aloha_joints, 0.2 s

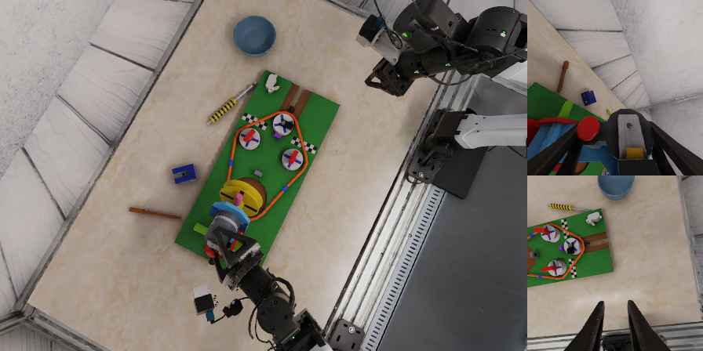R joints -1 62 62 -65 0 11, 242 -307 196, 42 0 -91, -19 -98 -9, 32. L joints -25 77 28 40 -7 -64, 377 155 198, 94 -30 -15, -1 -48 87, 76. Camera 318 72 845, 6 -12 -99, -89 -46 0
[-0.428, 1.346, 0.493, 0.691, -0.116, -1.110, 0.82, -0.013, 1.089, 1.081, -1.138, -0.005, 0.186, 0.34]

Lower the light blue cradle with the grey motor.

[-0.517, 1.367, 0.563, 0.566, -0.255, -0.949, 0.78, -0.013, 1.089, 1.081, -1.138, -0.005, 0.186, 0.34]
